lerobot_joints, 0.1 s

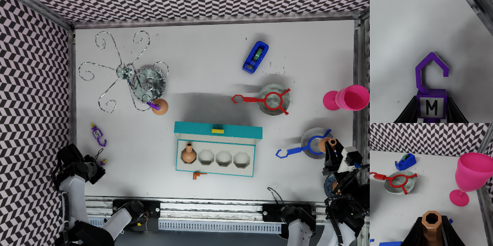R joints -43 57 30 -10 -50 -29, 286 -394 168, 90 19 -40, 21 -98 -1, 22. L joints 37 89 47 -49 -10 -99, 166 466 15, -15 12 -98, 71 71 -2, 31. Camera 377 -4 1071, -2 10 -99, -1 -100 -10
{"right_j1.pos": -43.3, "right_j2.pos": 56.6, "right_j3.pos": 30.3, "right_j4.pos": -9.9, "right_j5.pos": -49.7, "right_j6.pos": -29.1, "right_grip.pos": 24, "left_j1.pos": 36.8, "left_j2.pos": 89.3, "left_j3.pos": 46.7, "left_j4.pos": -48.9, "left_j5.pos": -10.3, "left_j6.pos": -99.0, "left_grip.pos": 33}

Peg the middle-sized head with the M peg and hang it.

{"right_j1.pos": -41.9, "right_j2.pos": 55.0, "right_j3.pos": 30.9, "right_j4.pos": -16.5, "right_j5.pos": -56.3, "right_j6.pos": -32.5, "right_grip.pos": 16, "left_j1.pos": 36.3, "left_j2.pos": 85.7, "left_j3.pos": 49.6, "left_j4.pos": -56.7, "left_j5.pos": -9.5, "left_j6.pos": -97.7, "left_grip.pos": 0}
